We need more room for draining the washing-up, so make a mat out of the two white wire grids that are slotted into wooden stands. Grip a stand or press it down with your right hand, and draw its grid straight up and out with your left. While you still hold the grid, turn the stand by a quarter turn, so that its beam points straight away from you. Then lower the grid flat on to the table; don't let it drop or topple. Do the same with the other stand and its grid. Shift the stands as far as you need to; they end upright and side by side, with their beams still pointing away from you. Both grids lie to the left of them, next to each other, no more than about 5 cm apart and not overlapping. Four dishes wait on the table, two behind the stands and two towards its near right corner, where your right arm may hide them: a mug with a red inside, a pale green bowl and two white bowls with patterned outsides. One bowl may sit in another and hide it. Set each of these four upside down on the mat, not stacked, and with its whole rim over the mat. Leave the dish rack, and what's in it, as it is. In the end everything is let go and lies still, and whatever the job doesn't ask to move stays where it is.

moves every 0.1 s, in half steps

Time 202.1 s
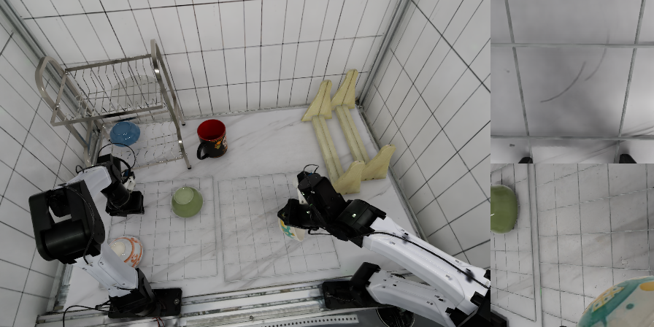C557 R519682324443575534580559502010 L400716342498600500600502509053

R371412527513502561491
R374410526513502561491
R376408523512502563491
R375406520511502564491
R379402517511502564491
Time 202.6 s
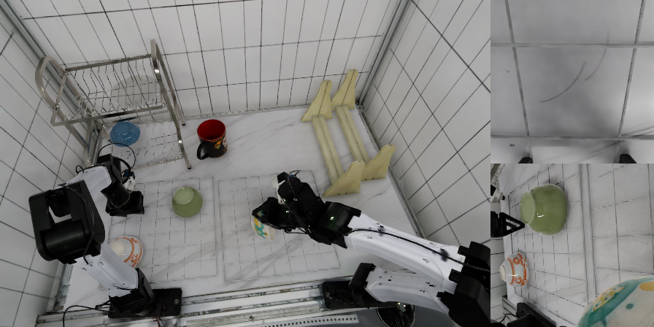C557 R501679324429563533566575498010 L400716342498600500600502509053

R377398516509502568491
R375392515510502571491
R381390514511502569491
R383386510510502571491
R381382509511504573491
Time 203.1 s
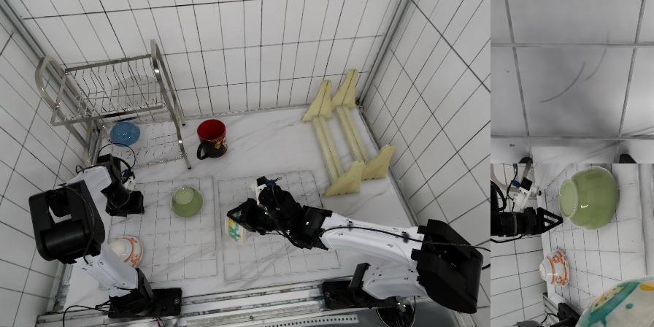C557 R483678323418548530548587492010 L400716342498600500600502509053

R408384511513504565491
R419380513515504562491
R414374512514506568491
R397376510511506573491
R414382505510504566491
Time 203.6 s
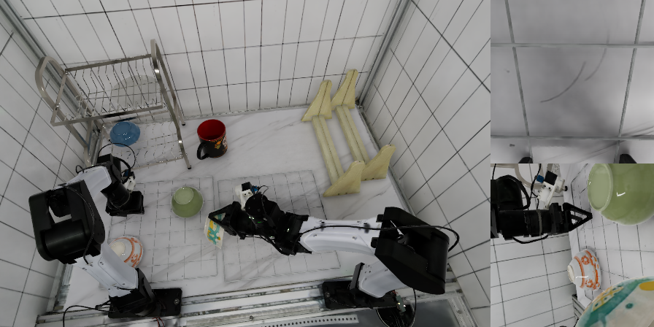C557 R470680322411536529533593487010 L400716342498600500600502509053

R426372508512504563491
R447352515519504559491
R455350518521504556491
R435364508517504563491
R409378501512504572491
